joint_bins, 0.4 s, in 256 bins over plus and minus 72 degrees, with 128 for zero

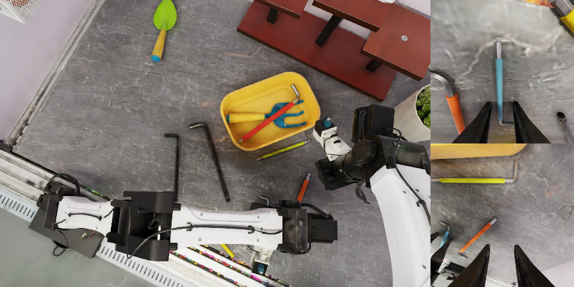R joints 13 107 82 -66 1 -31, 334 -225 87, -1 -1 -100, 69 -73 0, 40. L joints -70 141 120 -69 -1 101, 172 -137 13, -1 2 -100, -16 99 2, 37. Camera 161 -3 752, 19 8 -98, 42 -91 1

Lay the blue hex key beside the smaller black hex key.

128 128 128 128 128 128 113 128 127 126 130 128 128 0
